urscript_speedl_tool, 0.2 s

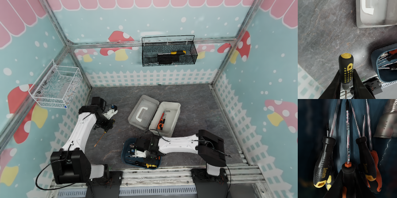R -13 857 212, -16 99 2, 9 0 100, 24. L -258 745 371, 11 98 18, 87 0 -50, 26. Camera 890, -1 79 62, 100 1 0

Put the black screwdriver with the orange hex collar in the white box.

speedl(in_tool([0.038, 0.001, -0.193, -0.01, -0.02, 0.00]), a=5) # right
rq_move(255) # right
speedl(in_tool([0.000, 0.000, 0.000, 0.00, 0.00, 0.00]), a=5) # left
rq_move(255) # left
